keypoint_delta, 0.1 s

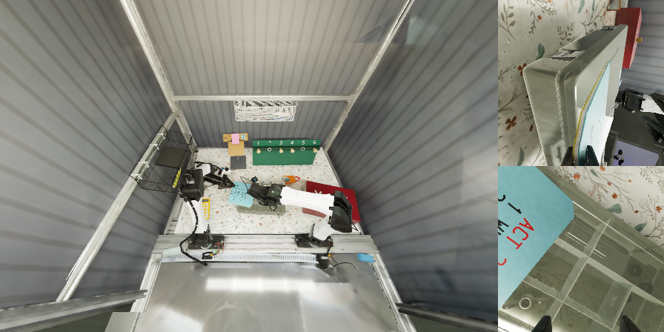R 66 752 371, -6 83 55, 86 -24 46, 46. L -120 813 466, 91 40 -14, 40 -92 -5, 8. Camera 897, -1 79 61, 100 2 0

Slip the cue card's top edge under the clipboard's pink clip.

R510501488495479531480468533 L487458499500499503507485502
